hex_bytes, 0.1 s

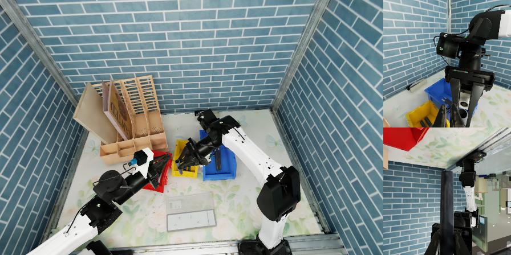R -53 626 321, -81 45 -37, 42 1 -91, 14. L -96 565 314, 74 -2 68, 68 0 -74, 4. Camera 888, -2 79 62, 100 2 0

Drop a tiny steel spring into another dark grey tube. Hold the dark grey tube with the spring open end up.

800800800800800800FFF800800800800800800FC7
